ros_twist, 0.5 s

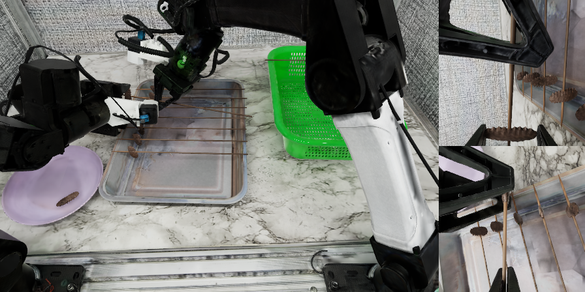R 328 97 127, -14 59 -80, 89 -28 -36, 1. L 344 172 134, 89 -27 -37, -37 6 -93, 45. Camera -124 -39 500, 66 2 -75, 0 -100 -2

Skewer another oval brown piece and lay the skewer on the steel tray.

right_twist: {linear: {x: 0.001, y: -0.001, z: -0.001}, angular: {x: 0.00, y: 0.00, z: 0.00}}
right_gripper: {position: 0.000}
left_twist: {linear: {x: -0.006, y: -0.020, z: 0.000}, angular: {x: 0.00, y: 0.00, z: 0.01}}
left_gripper: {position: 0.043}
